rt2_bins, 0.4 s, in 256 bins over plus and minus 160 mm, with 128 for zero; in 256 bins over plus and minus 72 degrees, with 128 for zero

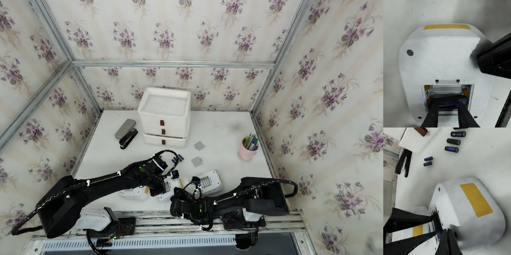R 140 14 64, 74 42 -53, -15 -66 -74, 0. L 159 80 50, 8 -32 -94, -96 -27 1, 20. Camera -145 -16 882, 64 -7 -77, -6 -100 3

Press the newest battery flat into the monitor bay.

0 128 128 128 128 128 128 255 126 130 124 129 129 128 202
